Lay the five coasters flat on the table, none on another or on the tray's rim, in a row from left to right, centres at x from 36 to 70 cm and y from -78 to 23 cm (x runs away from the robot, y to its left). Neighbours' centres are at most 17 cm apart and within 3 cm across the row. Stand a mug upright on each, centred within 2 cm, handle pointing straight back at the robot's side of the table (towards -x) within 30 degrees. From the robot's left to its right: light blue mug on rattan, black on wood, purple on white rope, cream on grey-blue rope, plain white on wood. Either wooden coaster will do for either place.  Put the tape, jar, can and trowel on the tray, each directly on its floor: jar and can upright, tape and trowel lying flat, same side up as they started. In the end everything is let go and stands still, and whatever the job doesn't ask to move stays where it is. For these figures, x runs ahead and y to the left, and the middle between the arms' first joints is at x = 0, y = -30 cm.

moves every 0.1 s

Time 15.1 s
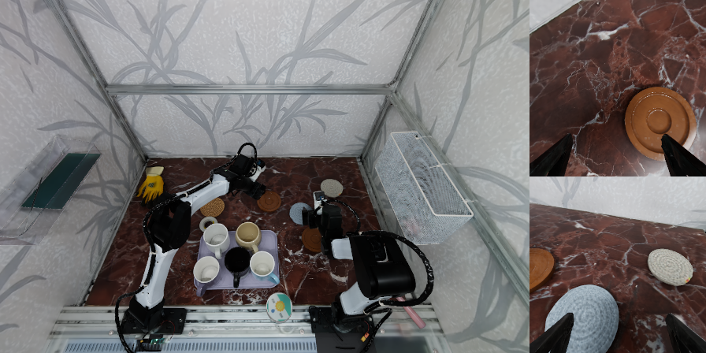C550 R553709379495546589599492509094 L490705403540580545577498436089

L538527502497502502500
L534528500497502503500
L530529497497503503500
L525530497497503503500
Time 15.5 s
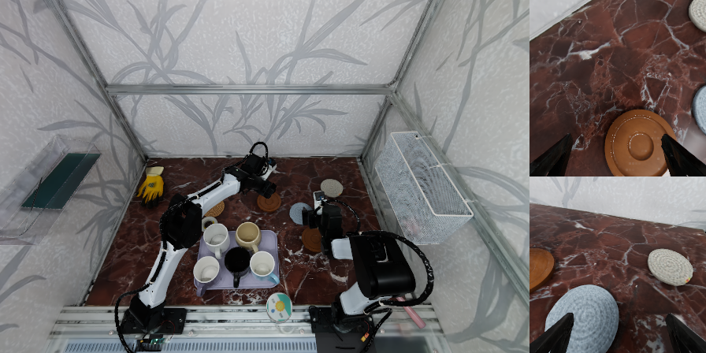C550 R553709379495546589599492509094 L502704405543578545574497433089

L522530498498503503500
L519530497498502503500
L518529495498503503500
L516529495498502504500
